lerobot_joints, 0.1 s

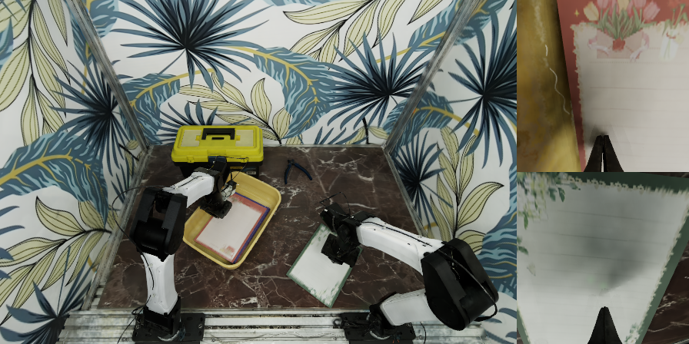R joints 26 82 42 -50 0 58, 188 -209 36, -2 0 -100, -53 -85 1, 0. L joints -17 114 79 -51 0 13, 359 194 30, 4 -1 -100, -51 -86 -1, 0. Camera -112 55 883, 62 -1 -78, -1 -100 1
{"right_j1.pos": 26.2, "right_j2.pos": 82.2, "right_j3.pos": 42.4, "right_j4.pos": -50.3, "right_j5.pos": -0.3, "right_j6.pos": 58.5, "right_grip.pos": 0, "left_j1.pos": -17.2, "left_j2.pos": 114.2, "left_j3.pos": 78.8, "left_j4.pos": -51.1, "left_j5.pos": -0.5, "left_j6.pos": 12.8, "left_grip.pos": 0}

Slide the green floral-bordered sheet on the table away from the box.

{"right_j1.pos": 25.9, "right_j2.pos": 84.4, "right_j3.pos": 39.9, "right_j4.pos": -45.1, "right_j5.pos": 0.1, "right_j6.pos": 57.5, "right_grip.pos": 0, "left_j1.pos": -17.2, "left_j2.pos": 114.4, "left_j3.pos": 78.7, "left_j4.pos": -51.3, "left_j5.pos": -0.4, "left_j6.pos": 12.8, "left_grip.pos": 0}
